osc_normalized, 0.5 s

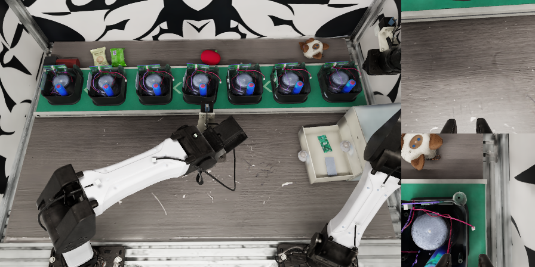R 518 -509 150, 49 0 -87, -1 -100 0, 21. L 285 -20 128, 48 -2 -88, -6 -100 -1, 16. Camera -17 -20 881, 41 2 -91, -1 -100 -2

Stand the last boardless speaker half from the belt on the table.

[0.000, 0.006, 0.000, 0.002, 0.003, 0.001, 0.49, 0.000, 0.000, 0.000, 0.000, 0.000, 0.000, 0.59]
